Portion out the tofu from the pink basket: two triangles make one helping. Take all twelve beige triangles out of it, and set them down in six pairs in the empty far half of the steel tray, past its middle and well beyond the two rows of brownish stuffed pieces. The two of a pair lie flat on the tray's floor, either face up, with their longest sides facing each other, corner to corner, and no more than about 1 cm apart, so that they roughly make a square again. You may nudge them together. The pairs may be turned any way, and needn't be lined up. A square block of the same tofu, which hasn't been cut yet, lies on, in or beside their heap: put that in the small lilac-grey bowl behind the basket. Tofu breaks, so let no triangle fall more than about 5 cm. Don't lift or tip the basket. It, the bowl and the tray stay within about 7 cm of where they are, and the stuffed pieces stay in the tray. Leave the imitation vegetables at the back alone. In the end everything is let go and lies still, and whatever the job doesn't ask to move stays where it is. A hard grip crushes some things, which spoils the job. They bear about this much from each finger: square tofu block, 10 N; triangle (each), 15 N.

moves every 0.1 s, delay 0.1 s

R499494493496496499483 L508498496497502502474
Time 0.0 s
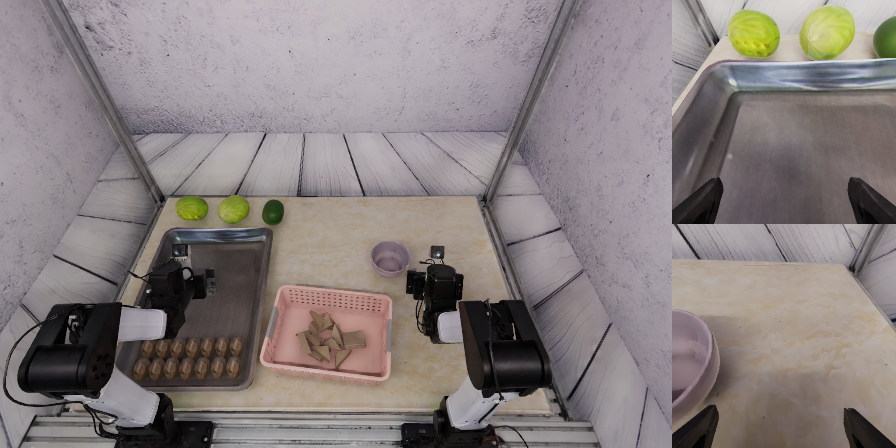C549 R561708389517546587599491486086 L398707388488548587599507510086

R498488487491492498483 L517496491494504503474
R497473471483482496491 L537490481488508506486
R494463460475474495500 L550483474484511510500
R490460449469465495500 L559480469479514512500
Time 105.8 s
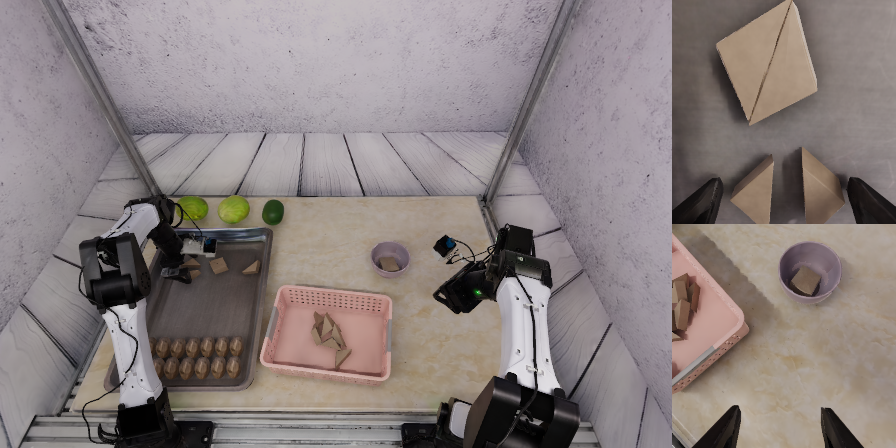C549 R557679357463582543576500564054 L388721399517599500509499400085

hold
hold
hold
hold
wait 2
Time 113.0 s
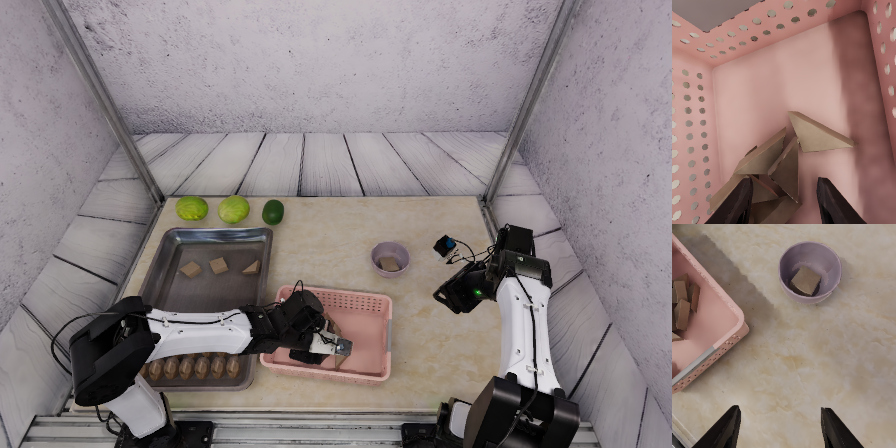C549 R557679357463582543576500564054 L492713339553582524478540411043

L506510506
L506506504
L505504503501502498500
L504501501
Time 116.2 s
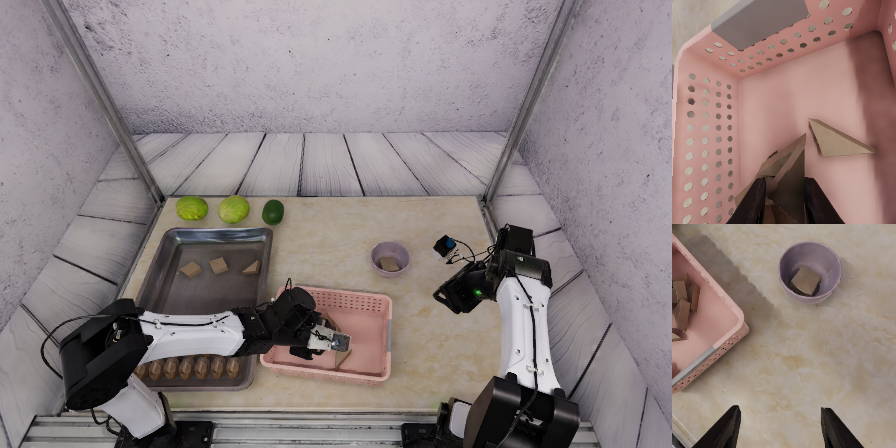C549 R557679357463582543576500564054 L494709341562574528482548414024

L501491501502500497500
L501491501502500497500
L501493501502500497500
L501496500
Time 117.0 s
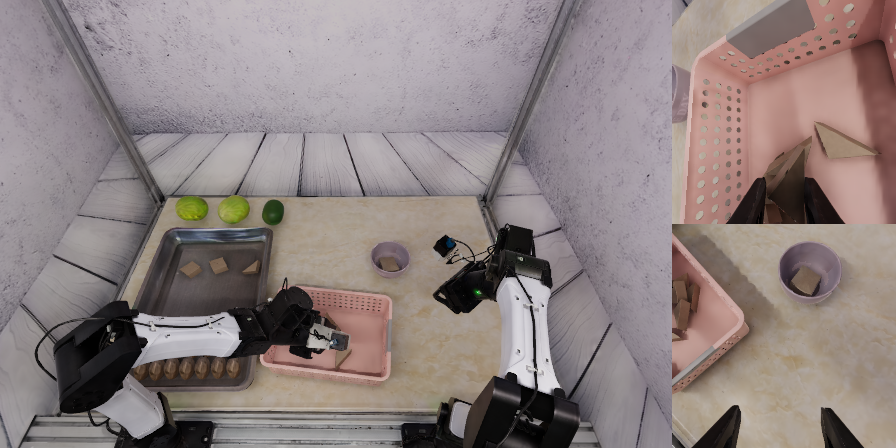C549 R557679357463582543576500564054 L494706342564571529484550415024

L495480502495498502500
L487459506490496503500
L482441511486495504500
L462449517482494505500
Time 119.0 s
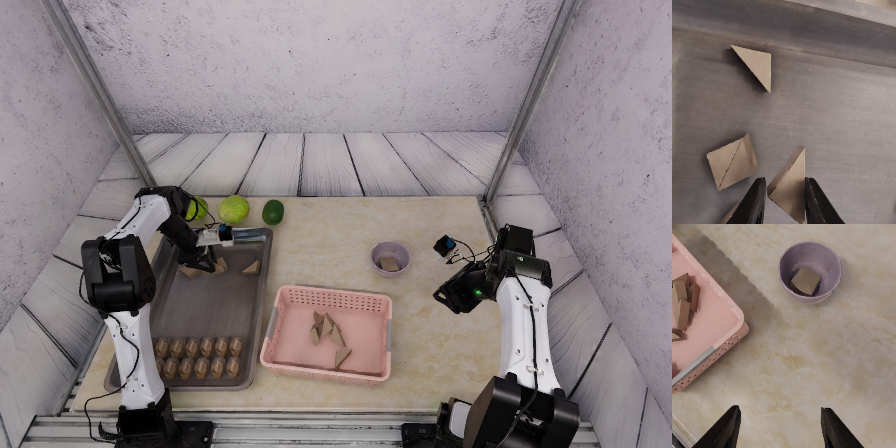C549 R557679357463582543577500564054 L407709391536593491517484403024

L484526483487502502500
L493524482488502500500
L497526482489502500500
L499526482489502500500
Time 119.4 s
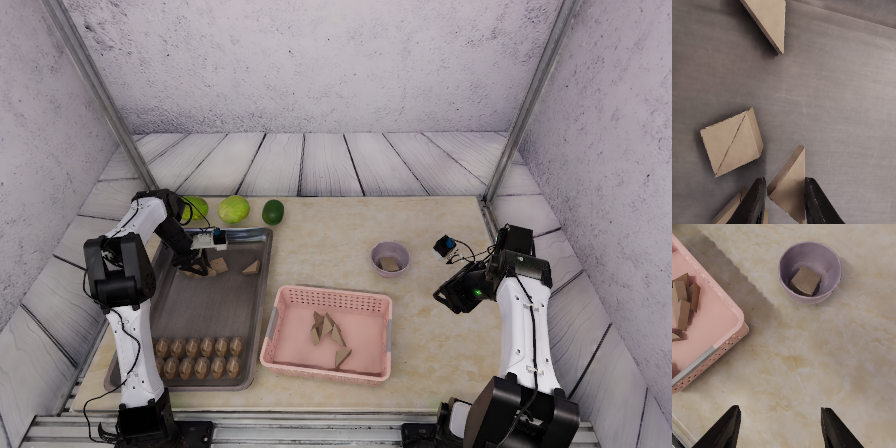C549 R557679357463582543577500564054 L403712392534593489518482403024

L500524482489502500500
L500518484490501499500
L501515485490501499500
L501513484489501499500
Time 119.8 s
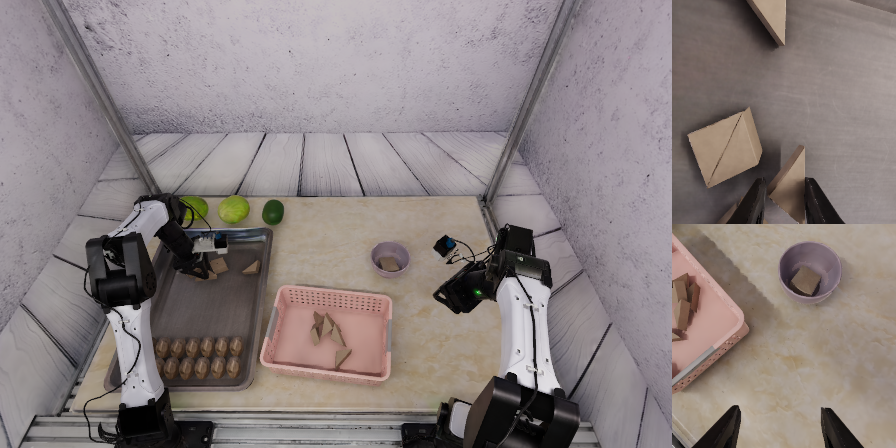C549 R557679357463582543577500564054 L403716391534594489517482403024

L501513483489501499500
L501512483489501499500
L501511483490501499500
L501509484490501499517
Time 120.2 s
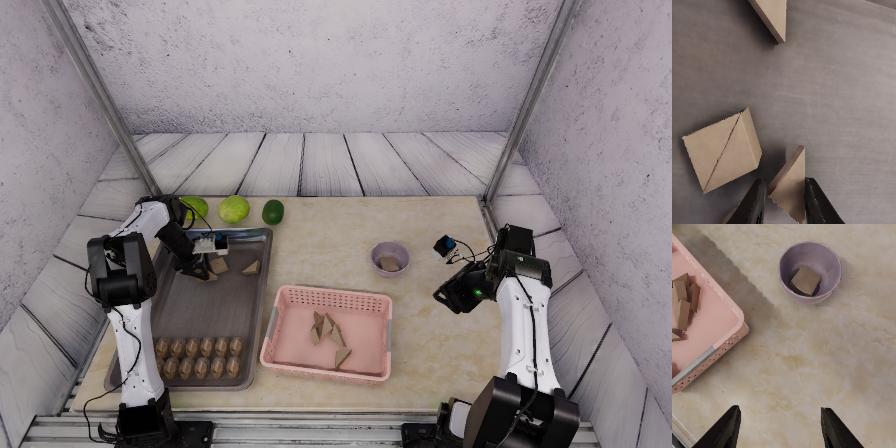C549 R557679357463582543577500564054 L403717391534593487517480403024

L501504486492501500517
L501500490495500500510
L500497495
L500497498
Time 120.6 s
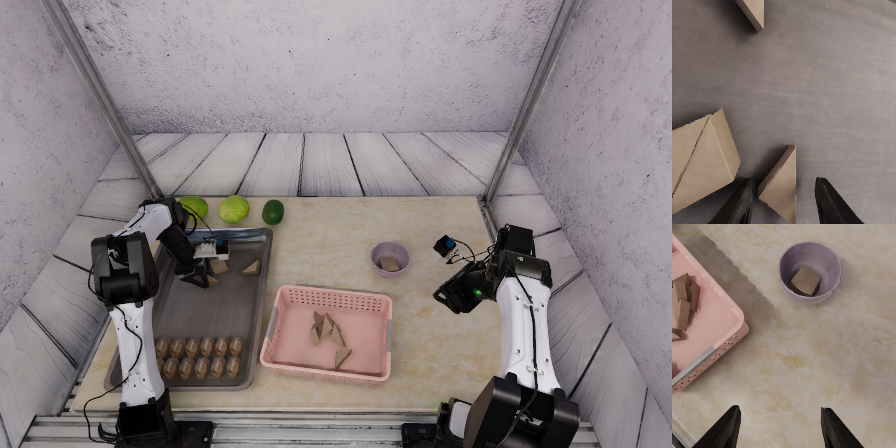C549 R557679357463582543577500564054 L403720388534592480516473405040

L500498499
L500498500
hold
hold
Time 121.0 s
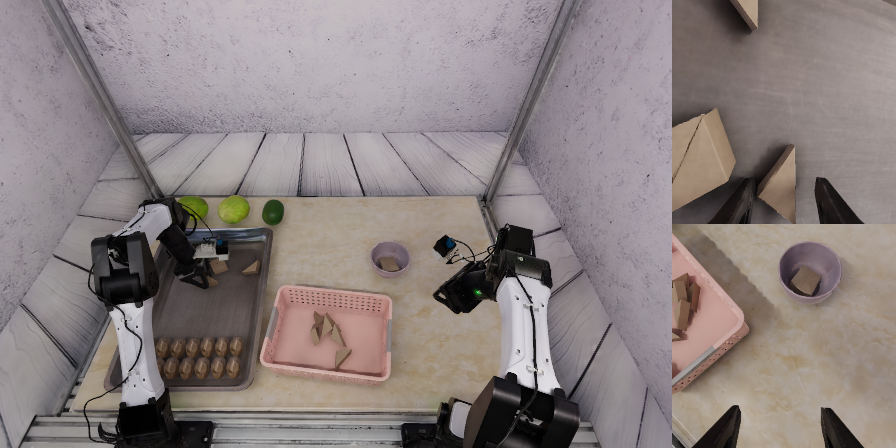C549 R557679357463582543577500564054 L403719387534592479516472405040

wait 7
L500497502
L499496504
L499488505
L499480506
L504471502
L510467495499498501500
L531466482497495503500
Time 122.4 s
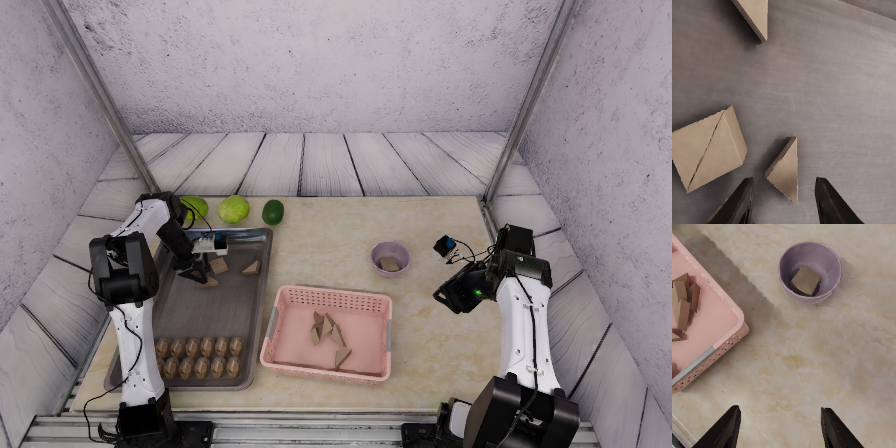C549 R557679357463582543577500564054 L403715388534592480517474405040

L548462474498492505500
L567462466499489507500
L575466467500487508500
L573473470501483509500
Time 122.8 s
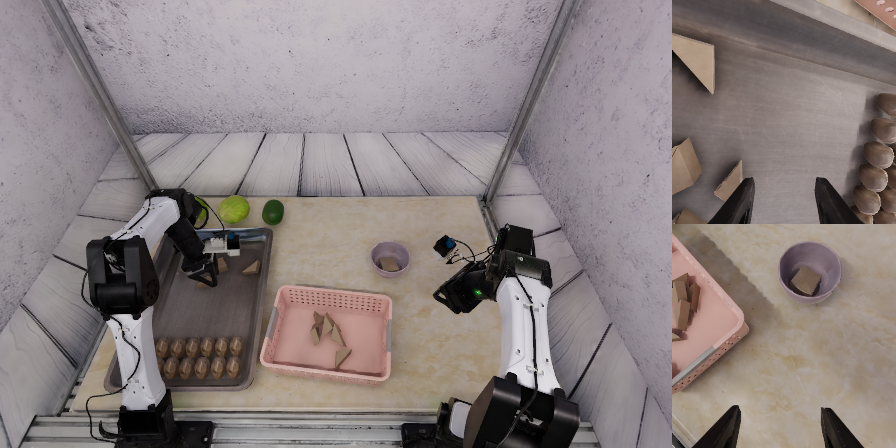C549 R557679357463582543577500564054 L421702376529593478523471407040

L571478472501481509500
L570486472501479509500
L571491471502479509500
L573496471502478509500
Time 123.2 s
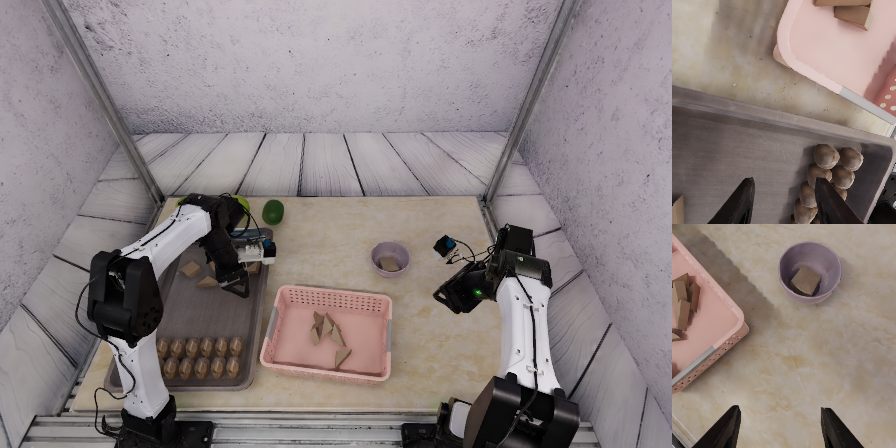C549 R557679357463582543577500564054 L442696364523595480535473410040

L574499471503478508500
L574501473503477508500
L574502472504476507500
L572511475504476507500
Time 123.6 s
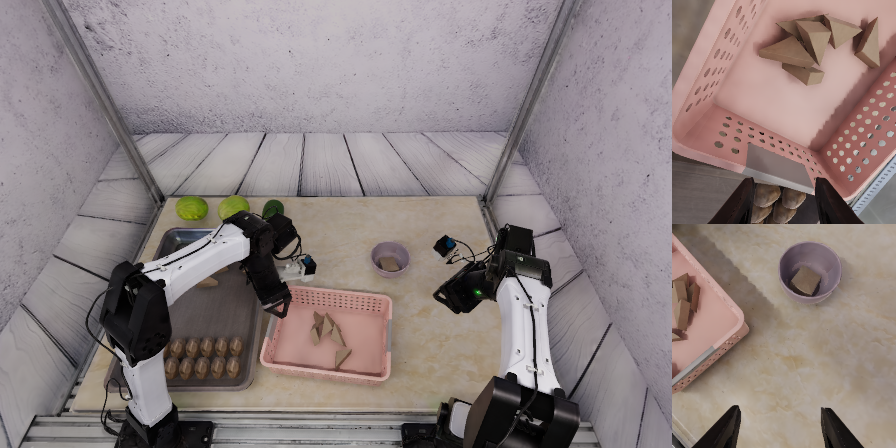C549 R557679357463582543577500564054 L465696350516597482549477416040

L573522479505476506500
L569538483504477506500
L566549484504478507500
L553544490505481504500
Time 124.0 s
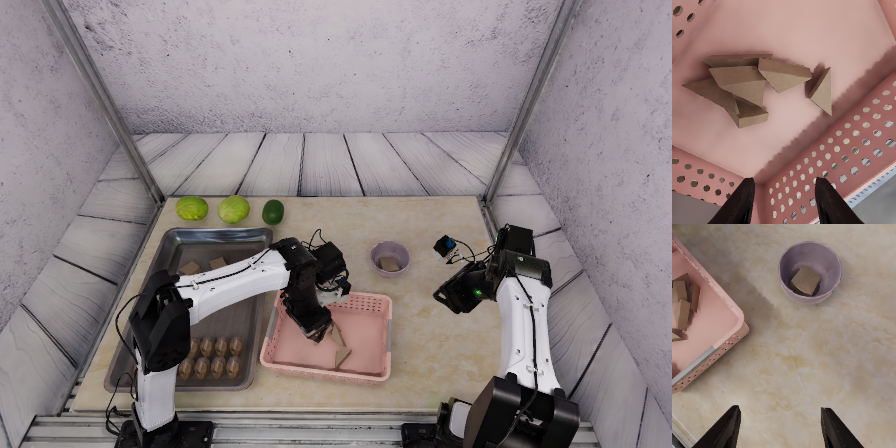C549 R557679357463582543577500564054 L485703338509599485564483425040

L544535496506485501500
L530522502506489498500
L521515508505492497500
L515511509504495498500
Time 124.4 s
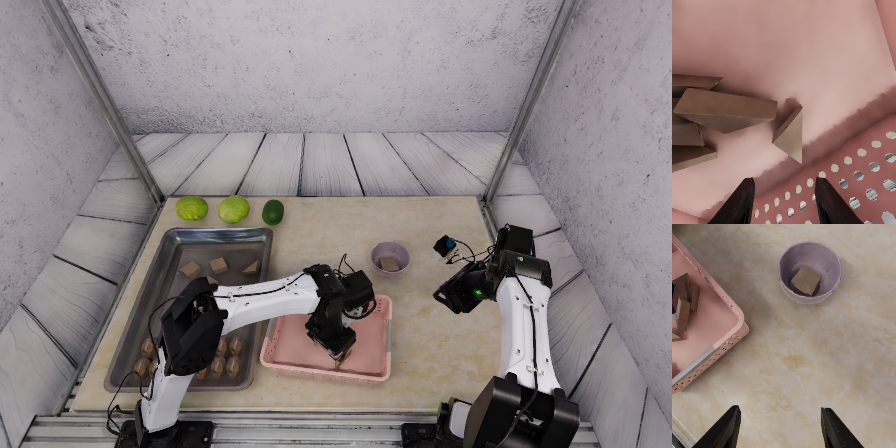C549 R557679357463582543577500564054 L496712333507599488573487432040

L511511506503498499500
L509511505
L509510505
L508510505
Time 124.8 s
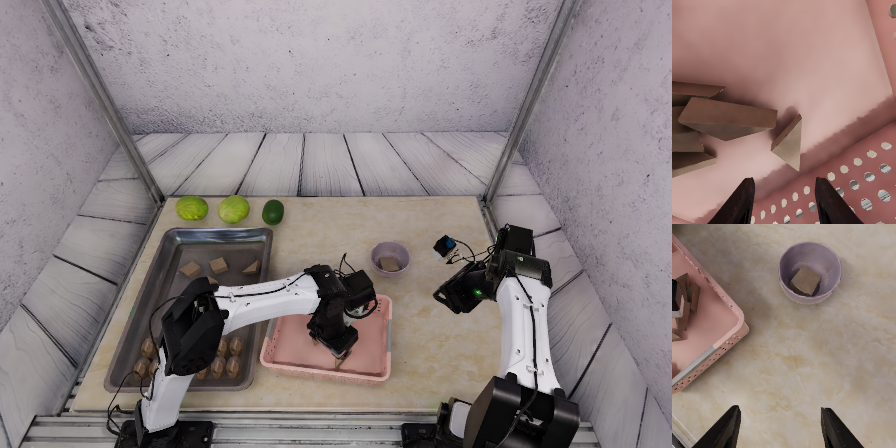C549 R557679357463582543577500564054 L497712334508599489574487434040

L508510505
L507508504
L506503504
L506499503
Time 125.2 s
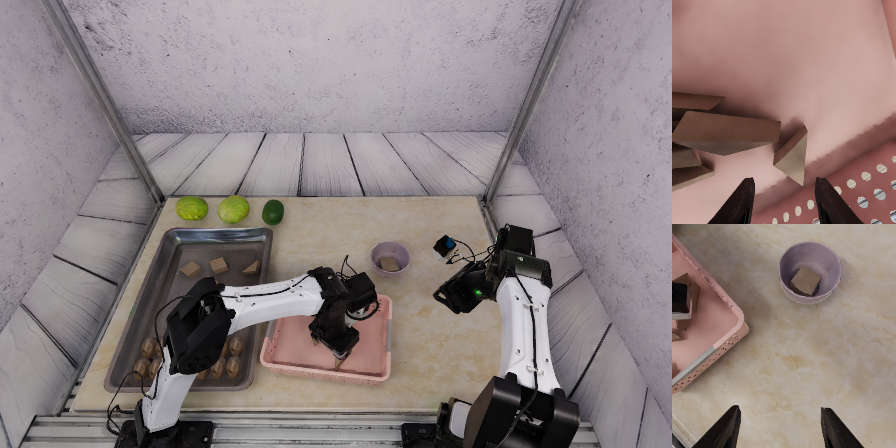C549 R557679357463582543577500564055 L498716335507599490575488435040

L505497501
L503498500
hold
hold
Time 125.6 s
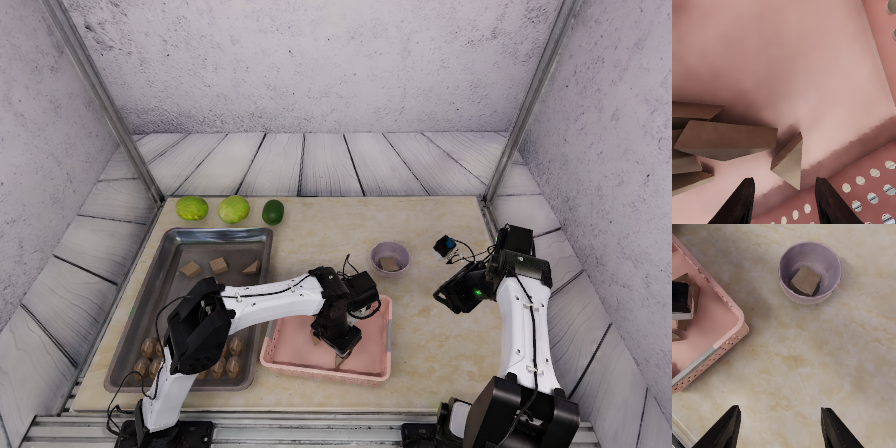C549 R557679357463582543577500564055 L499715335509599492575488434040

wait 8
L499502499
L499503498
L501506498
L501510497
L502513497
L502514497
L500513497
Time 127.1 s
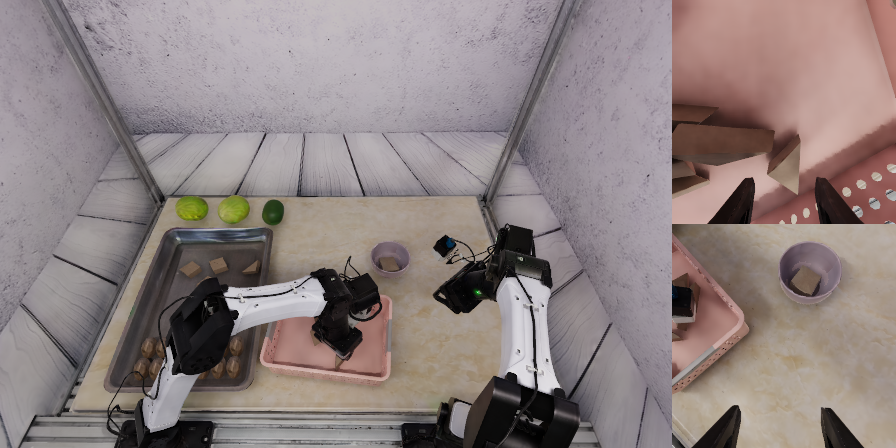C549 R557679357463582543577500564055 L500717335508599491574488434040

L499513497
L498514497
L498512498
L498511498
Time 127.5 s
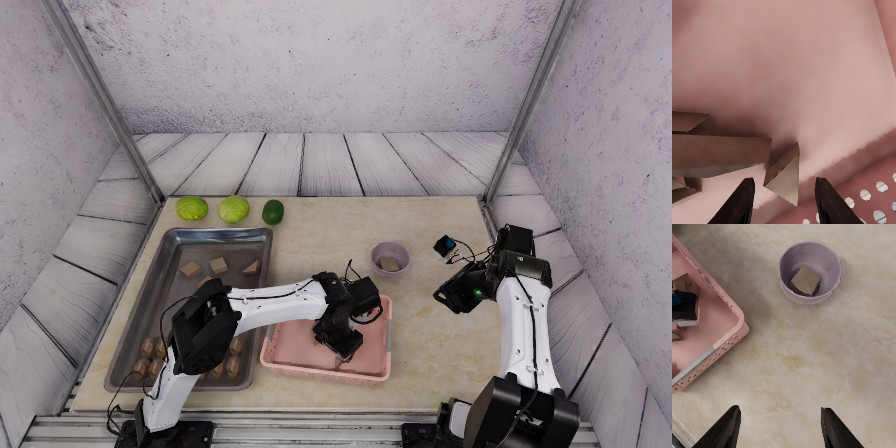C549 R557679357463582543577500564055 L500719334508599491574488434040

L498510498
L498508498
L497508497
L498507497
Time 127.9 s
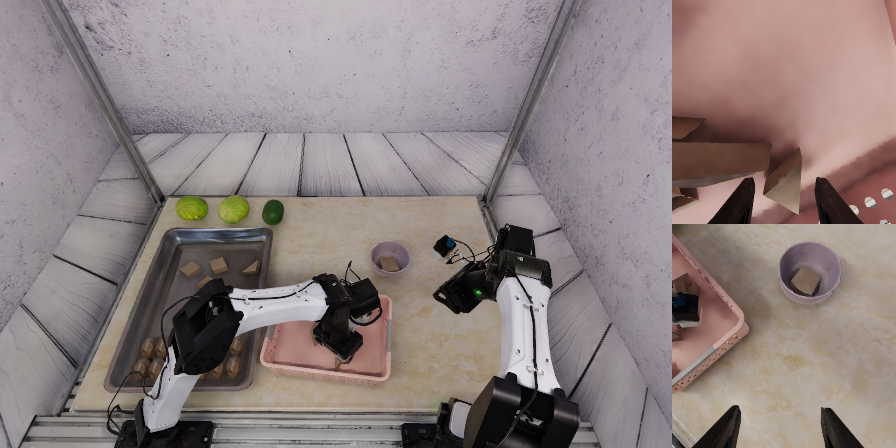C549 R557679357463582543577500564055 L500720334508599491574488434040

L497506497
L497506498
L497506498
L498504498
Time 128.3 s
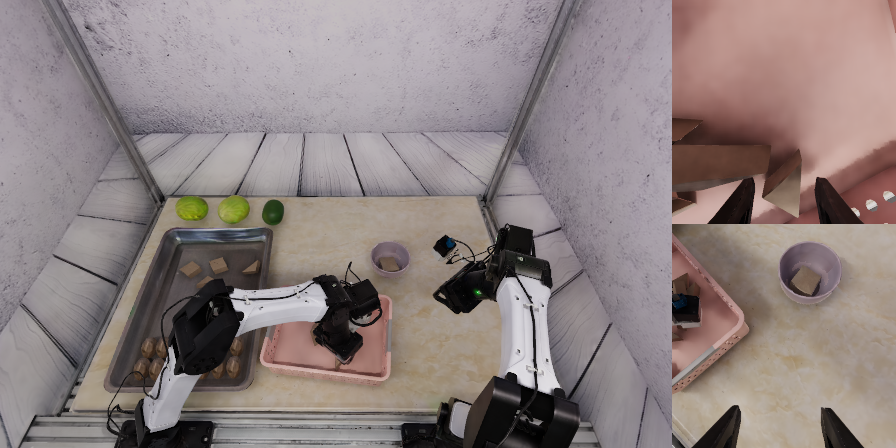C549 R557679357463582543577500564055 L500721334508599491574488434040

L500502499
hold
hold
hold
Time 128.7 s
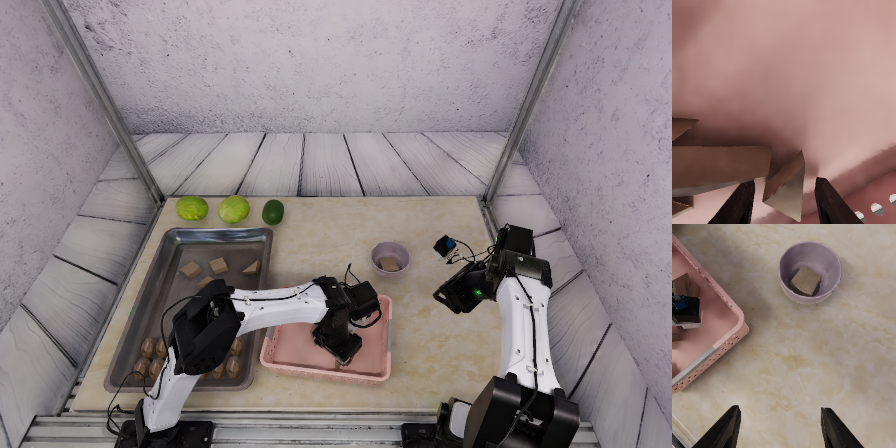C549 R557679357463582543577500564055 L499721334508599491575488434040

hold
L499500500500499500482
L499500500500499500482
L500500500500500500490
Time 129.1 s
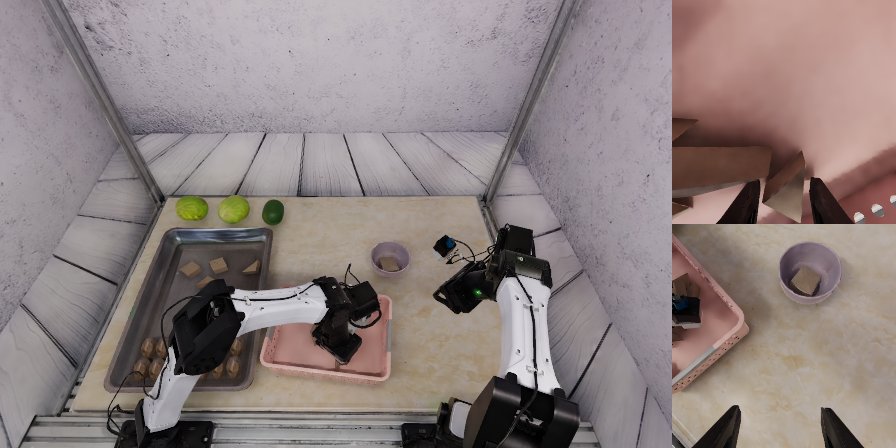C549 R557679357463582543577500564055 L499722334508599491575488435028

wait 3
L500495501
L500491501
L501479501
L501467501
L501462501
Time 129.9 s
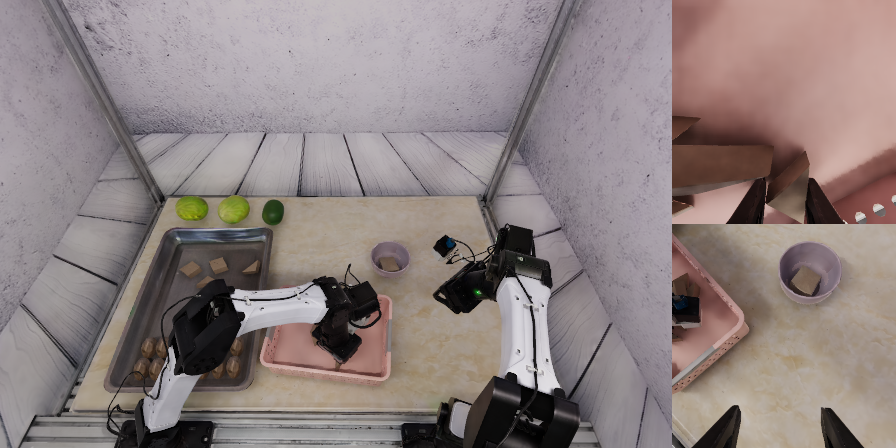C549 R557679357463582543577500564055 L499721334507599491575489435024

L501463501
L499471500
L498476500
L499479500
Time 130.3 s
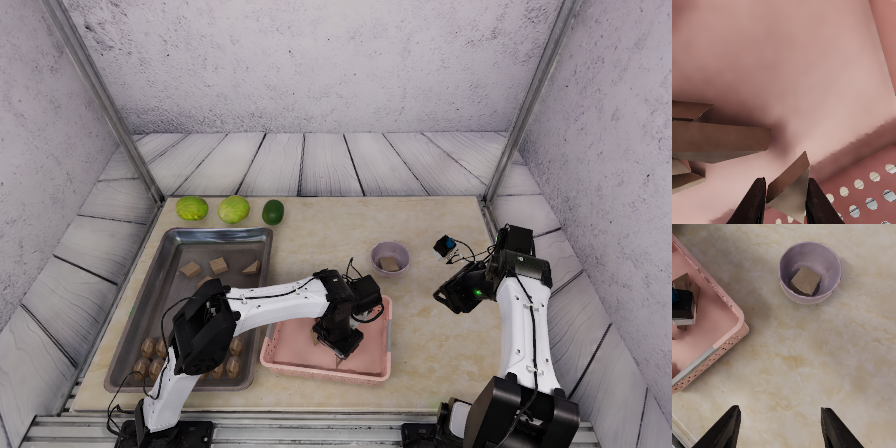C549 R557679357463582543577500564055 L499716334506599490575489435024

L501480501502500497500
L502480502502500497500
L503480502502500496500
L503481502502500496500
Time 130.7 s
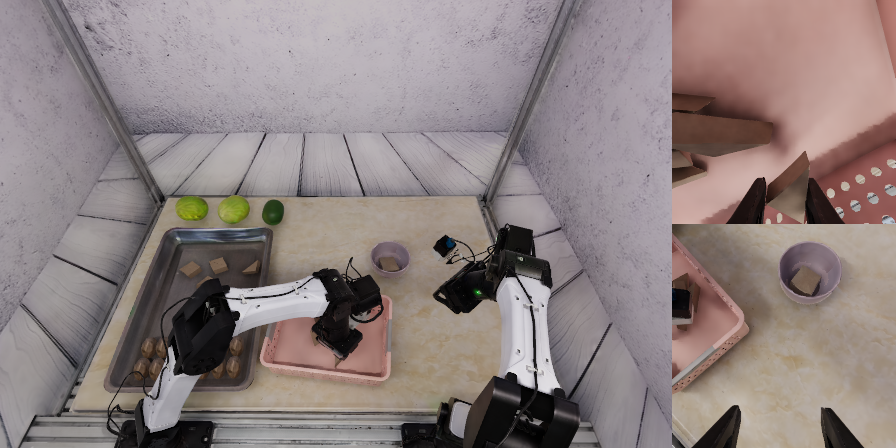C549 R557679357463582543577500564055 L499715334505599490575490435024

L503486502502500497500
L501494501
hold
L499504500
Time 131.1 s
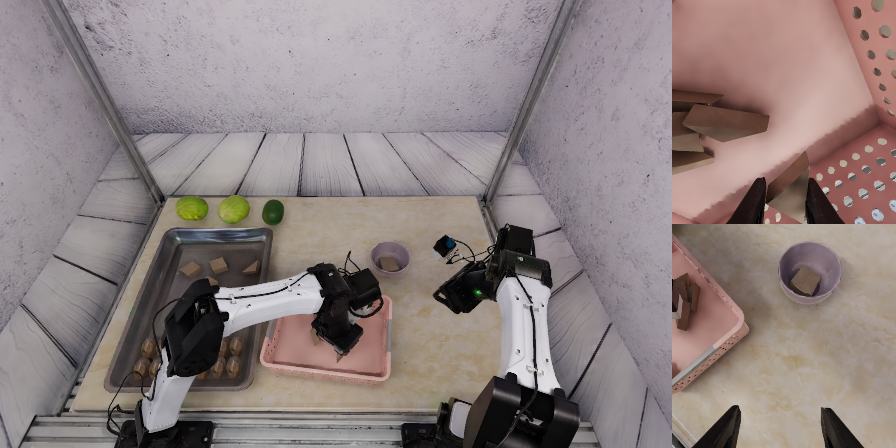C549 R557679357463582543577500564055 L500710334509599492575488435024

L499504500
L499504500
L499504500
L499504499
L499504499
L499504499
L499503500
L499503500
L490499503
L482495507499502501500
L462484516499504501500
L446469526500505499500
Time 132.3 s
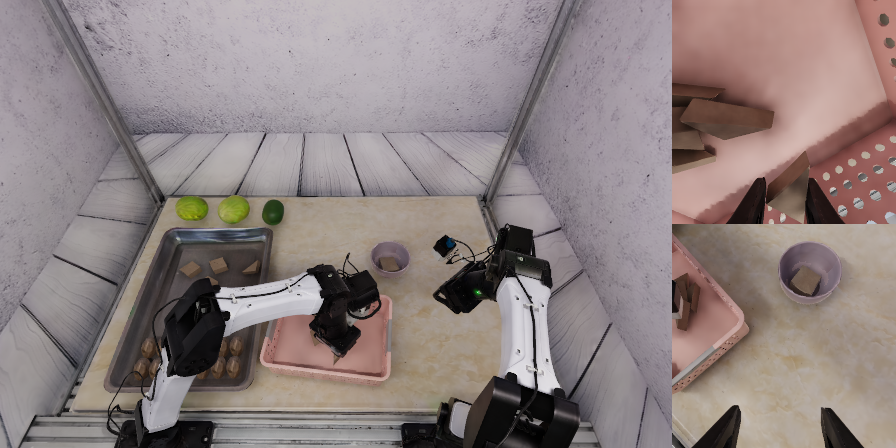C549 R557679357463582543577500564055 L497711334506599491575489434024

L432459532501506498500
L428456531501508498500
L426467528500511499500
L424479525499512501500
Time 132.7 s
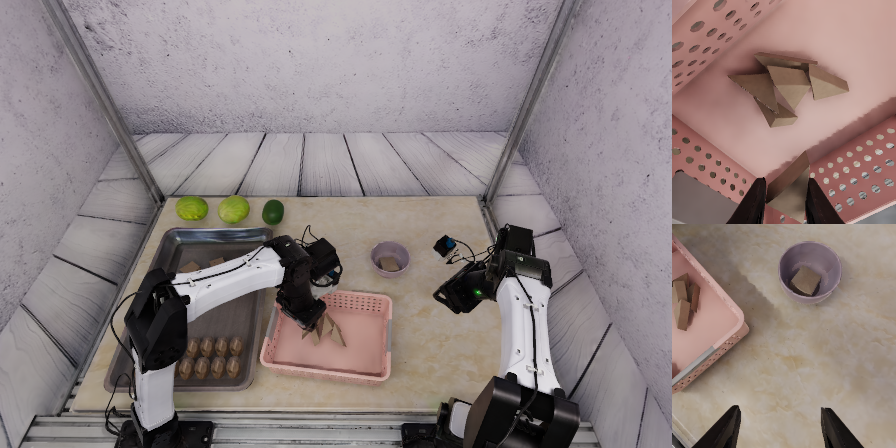C549 R557679357463582543577500564055 L474699348509599493574488433024

L421491524498513502500
L422497525499514501500
L423502526500514500500
L424506527500515500500
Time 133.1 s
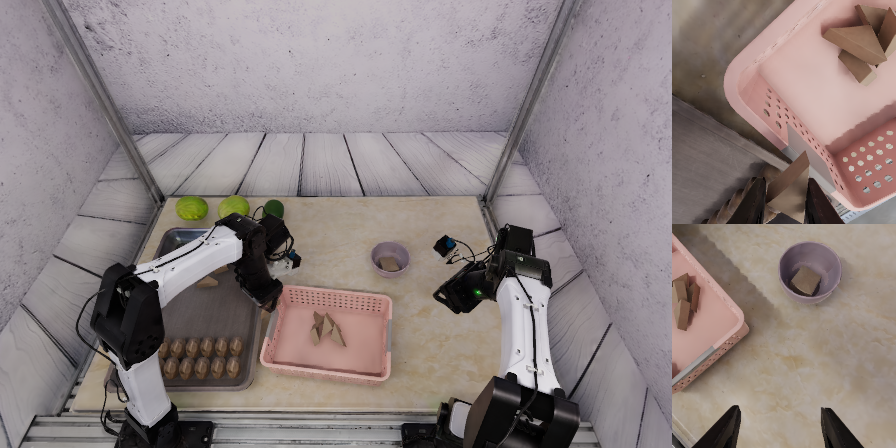C549 R557679357463582543577500564055 L452698357507599490571488430024

L425509528500515500500
L426511529501515500500
L427516528499515500500
L428520530499515500500
